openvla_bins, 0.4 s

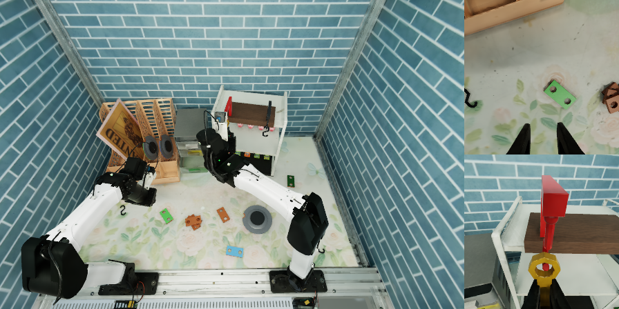R -22 -91 769, 18 -64 74, 98 11 -15, 12. L -328 183 840, 4 42 91, 99 11 -10, 28. Camera 894, 1 -64 -77

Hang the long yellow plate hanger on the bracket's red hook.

129 127 129 127 129 127 79 128 128 128 128 128 128 79
